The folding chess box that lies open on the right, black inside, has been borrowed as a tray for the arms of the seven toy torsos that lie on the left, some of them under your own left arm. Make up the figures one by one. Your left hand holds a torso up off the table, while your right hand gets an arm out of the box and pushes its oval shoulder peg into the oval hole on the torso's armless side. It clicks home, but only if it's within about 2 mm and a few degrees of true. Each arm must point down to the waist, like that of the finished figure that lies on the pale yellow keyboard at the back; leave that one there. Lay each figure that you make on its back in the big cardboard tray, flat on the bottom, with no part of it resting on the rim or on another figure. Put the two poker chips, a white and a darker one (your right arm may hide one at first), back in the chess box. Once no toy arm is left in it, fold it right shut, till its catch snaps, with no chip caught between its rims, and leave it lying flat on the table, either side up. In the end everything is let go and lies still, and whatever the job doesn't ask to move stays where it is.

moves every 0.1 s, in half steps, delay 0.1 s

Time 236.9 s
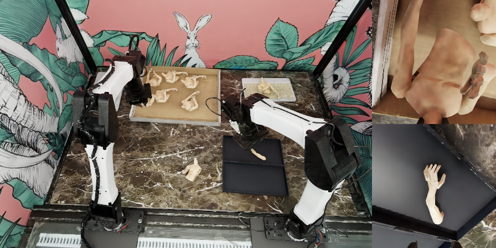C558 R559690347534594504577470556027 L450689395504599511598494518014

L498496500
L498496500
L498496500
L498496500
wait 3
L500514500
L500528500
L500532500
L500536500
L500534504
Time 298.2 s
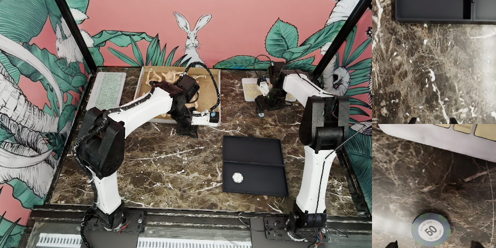C558 R581703396496599517598500522058 L505682355541591495491498400027

R496532496
R496532494
R496532496
R496530496
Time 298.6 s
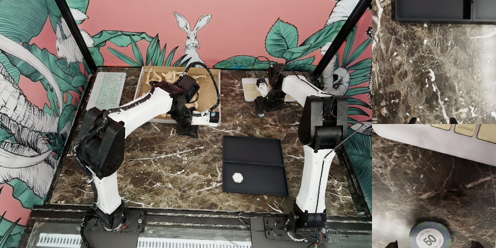C558 R581705396496598517598500522058 L505682355541591495491498400027

R496528494
R497522492
R497520492
R497518492
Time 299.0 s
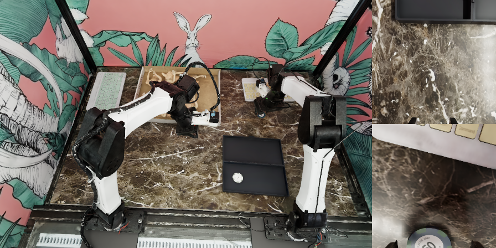C558 R581706397496598517598500522058 L505682355541591495491498400027

R497518490
R497516492
R496510496
R498506500
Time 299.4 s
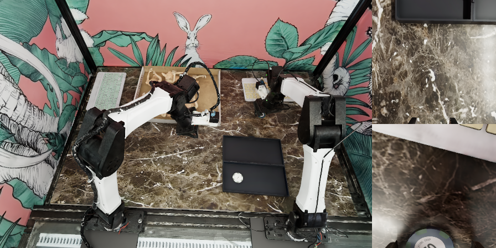C558 R581708396496599516598500522058 L505682355541591495491498400027

hold
hold
hold
R500500498500502500495
R500502498502502500495
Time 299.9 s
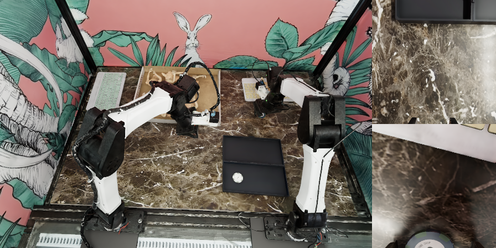C558 R581709396496599516598500522057 L505682355541591495491498400027

R500500498502502500492
R502502498500500498492
R502500498500500498492
R502500496498500498492
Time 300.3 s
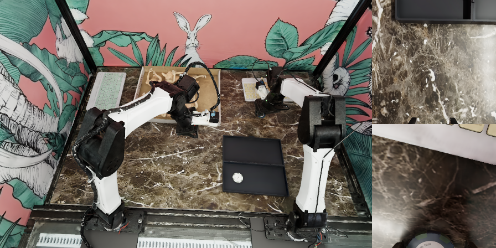C558 R581709396496598517598500521047 L505682355541591495491498400027

R502500496498500498492
R502502494498500498492
R502502496498500498492
R500502496498500500492
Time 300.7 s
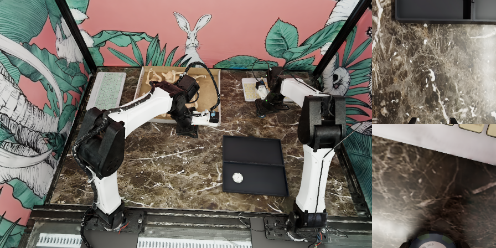C558 R581709396496598517598500521038 L505682355541591495491498400027

R500500496498500500495
R500500496498500500495
R500500498500500500506
R500476500
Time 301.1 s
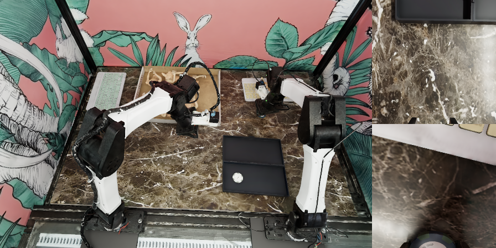C558 R581709396496598517598500521038 L505682355541591495491498400027

R500454500
R490416475
R479378455
R469368444506500500500
R466374436510500501500
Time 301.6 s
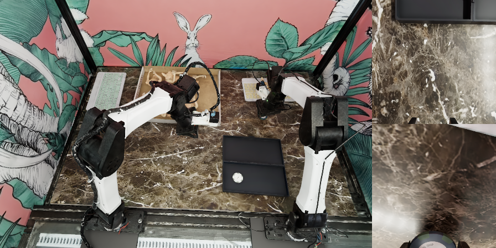C558 R580703391497599513598500521038 L505682355541591495491498400027

R470404430508502501500
R481440447
R483452447
R484452443506504502500
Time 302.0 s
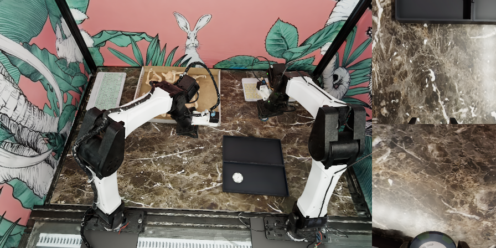C558 R575692380497599514598500521038 L505682355541591495491498400027

R478446429508504502500
R481442455512502503500
R483446453514502503500
R487458445512504503500
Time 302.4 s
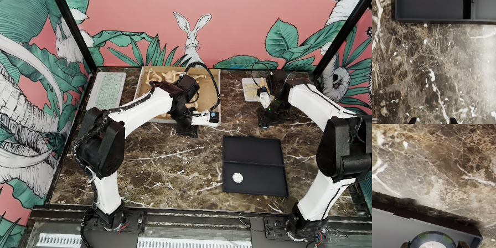C558 R573688368497599513598500520038 L505682355541591495491498400027

R487466425508504501500
R487462453512502501500
R489466453512502503500
R493476445512504503500
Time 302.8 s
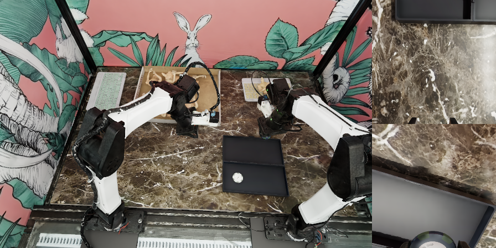C558 R571686356497599513598500520038 L505682355541591495491498400027

R493482427510504503500
R491476451512502503500
R493478455512504503500
R497490450510504503500
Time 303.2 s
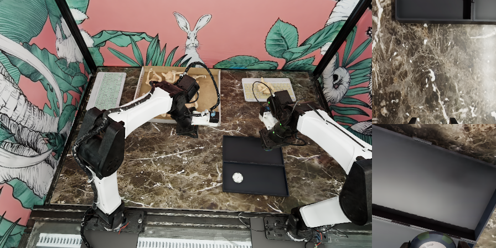C558 R571686344497599513598500519038 L505682355541591495491498400027

R498500430508504502500
R497492452512502503500
R499498458512502503500
R501510454512504503500
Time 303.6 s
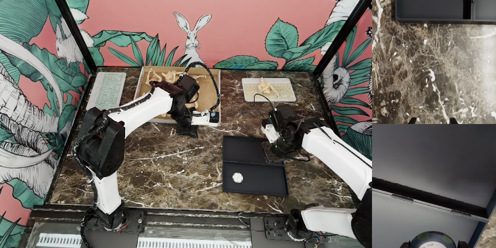C558 R571689333498599513598500518038 L505682355541591495491498400027

R502522440508504502500
R500510462512504503500
R499518482512502503500
R498528494512502503500
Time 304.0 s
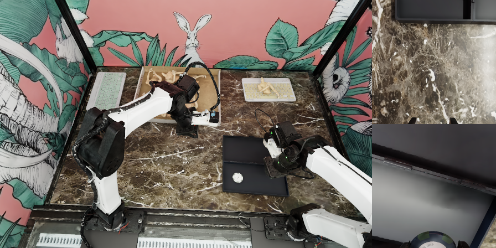C558 R572694322498599512598500518038 L505682355541591495491498400027

R498536496510502503500
R494526504514502505500
R491516515516502505500
R491502521518500505500
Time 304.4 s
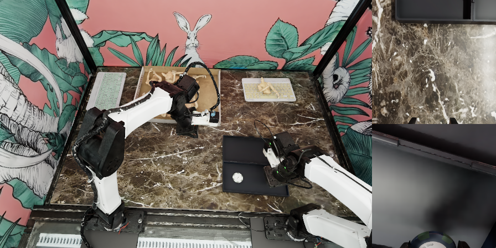C558 R573702316499600510599499517038 L505682355541591495491498400027

R490500525516500505500
R492500528514500505500
R492502526514500505500
R493504524512500503500
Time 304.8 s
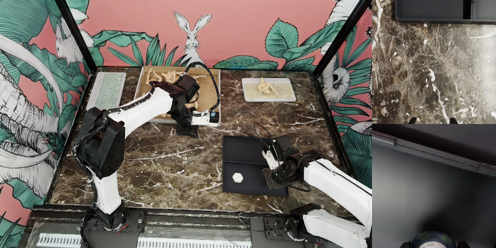C558 R573705316498599512599500517038 L505682355541591495491498400027

R493504522510500503500
R493504522510500503500
R493502522510500503500
R493498522510500503500
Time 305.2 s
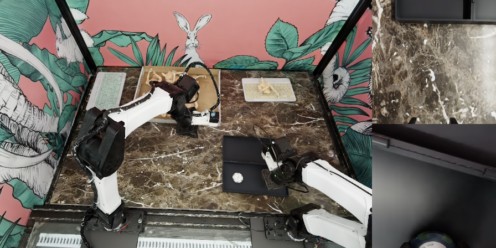C558 R573707316499599512599499517038 L505682355541591495491498400027

R493492524510500503500
R493490522510500503500
R493490522510500503500
R493490522510500503500
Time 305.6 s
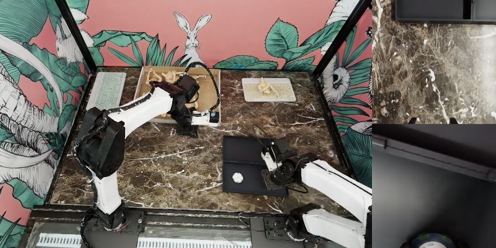C558 R573708317499599513599499517038 L505682355541591495491498400027

R493490520510500503500
R495490516508500502500
R495490514506500502500
R497492510
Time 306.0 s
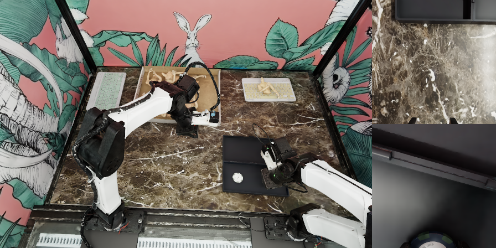C558 R572708318498599515599500517038 L505682355541591495491498400027

R498492508
R498492508
R498492508
R498494506
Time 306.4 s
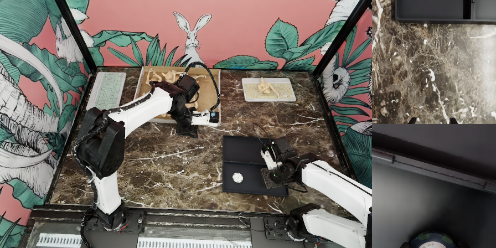C558 R572707319498599516599500517038 L505682355541591495491498400027

R498496504
hold
hold
hold
R500502498500500500514 L512502507
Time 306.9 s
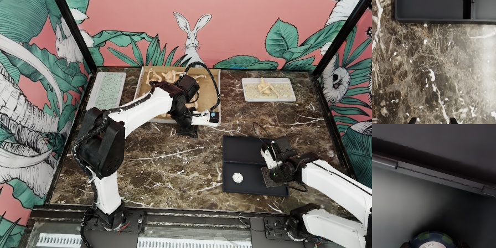C558 R572707319497599517599500517038 L505682355541591495491498400027

R500504498500500500514 L523502513
R500478494500500500510 L547506525
R502454492 L566506532
R502428502498506502500 L570508530502500498500
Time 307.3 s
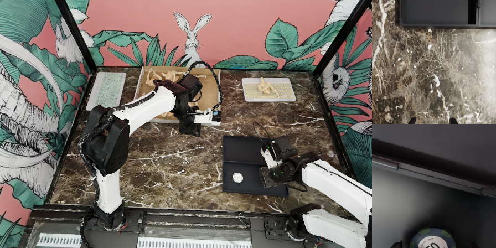C558 R572705320497598518599500517051 L509683357541591495490499400027

R503420508492512499500 L566510528
R506442500486514499500 L549510521
R511456511482524499500 L551510523
R515466521478534501500 L553514521
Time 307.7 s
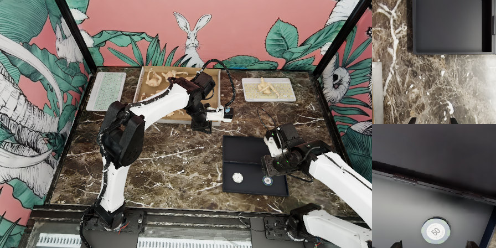C558 R570691325496597522599501513051 L519685361542590495489499401027

R512474525480534501500 L549512519
R512472539484538503495 L551518515
R513472545484542503495 L553522513
R514480537484536503492 L545518513
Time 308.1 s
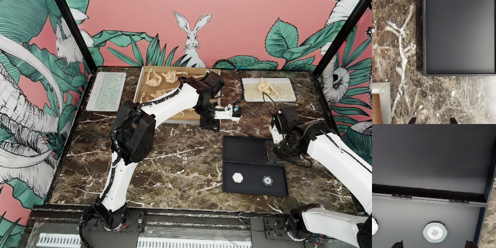C558 R572685333499599517600502496048 L527687364543590495489500401027

R513484543484538503492 L542520507
R517486545484542503492 L538520504
R514490537484536503492 L532514506
R517494543484538503492 L520510503
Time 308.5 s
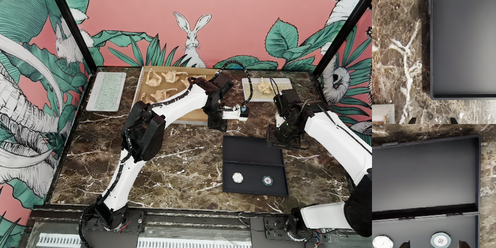C558 R574680343500599513597503476037 L535690366543590495489500401027

R521496541482540505492 L506508500
R520498535484536505492
R520504533484534503492 L502502504
R517508523484532503492 L502502502
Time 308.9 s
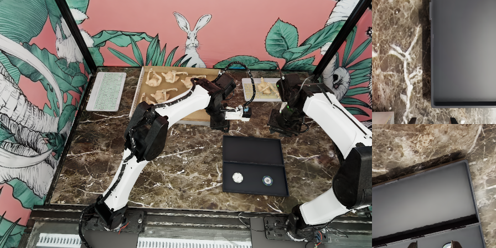C558 R577678353501599510591503459025 L536691366543590495490499401027

R518508527484530503492 L502502504
R517510521486528503492 L502504502
R515512513486524503492 L500506500
R512512507486520503494 L500504498
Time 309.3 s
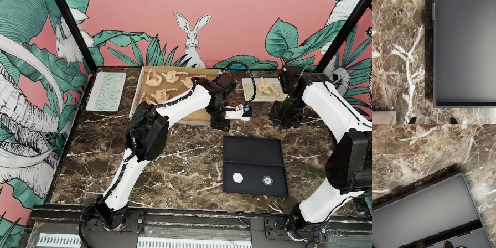C558 R580677360502600507584503447013 L536691367542591496491500400027

R512514503486516503495
R510516501488514503495
R510516501488514503495
R510514503488514503500
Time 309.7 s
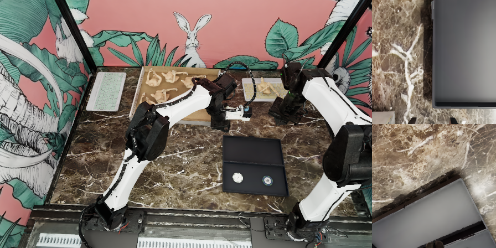C558 R581677363501600506580502440001 L536691366541591495491499400027

R508514502488512503500
R506514496488508503500
R503514490488506503506
R503514486490504501500
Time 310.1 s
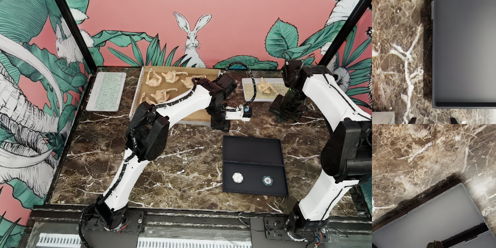C558 R582678365501600505577502437000 L536691366541591495491499400027

R503514488490502501500
R503514488490502501500
R501514488490502501500
R501514488492502501500
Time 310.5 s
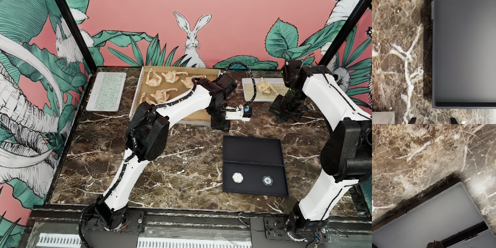C558 R582678365501600503577502436000 L536691366541591495491499400027

R501508492
R500504494
R500504496
R500504496
